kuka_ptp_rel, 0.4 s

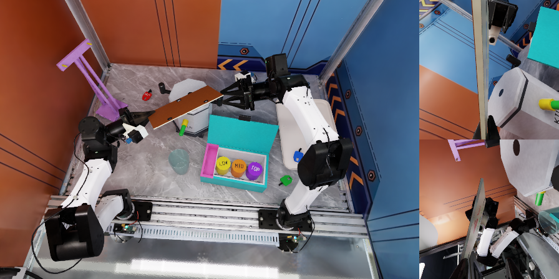R joints 15 102 96 -51 -75 49, 332 -46 317, -11 97 -22, -21 -23 -95, 35. L joints 10 55 25 39 67 50, 270 195 286, 55 -83 7, -40 -33 -85, 3. Camera -141 -9 913, 46 1 -89, 6 -100 2

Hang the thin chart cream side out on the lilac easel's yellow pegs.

R: PTP_REL {A1 6.10, A2 1.59, A3 2.00, A4 14.28, A5 9.21, A6 1.27}
R: GRIP(36.2)
L: PTP_REL {A1 7.13, A2 1.84, A3 0.75, A4 2.11, A5 0.57, A6 -13.60}
L: GRIP(0.0)
